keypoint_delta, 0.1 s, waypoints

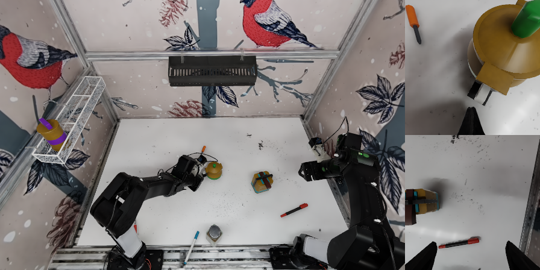R 421 694 389, -8 91 40, 98 1 18, 80. L -25 853 447, 42 77 47, 75 0 -66, 0. Camera 883, -1 77 64, 100 1 0

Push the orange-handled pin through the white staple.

R500500499505501502496501500 L500499501500502498500502498
